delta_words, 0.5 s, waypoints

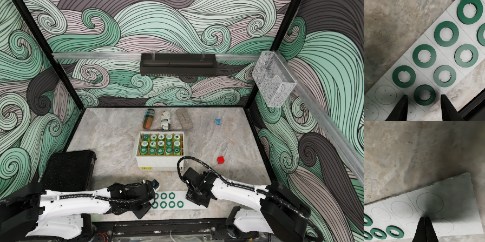R 77 849 242, -17 98 6, 91 18 -38, 0. L -146 840 216, 21 96 21, 74 -1 -68, 39. Camera 865, 2 76 65, 100 -2 0

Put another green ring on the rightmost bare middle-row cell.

R right 15 down 10 near 10 tipnear 2 tipright 4 L right 3 up 1 away 1 tipright 1 open 1
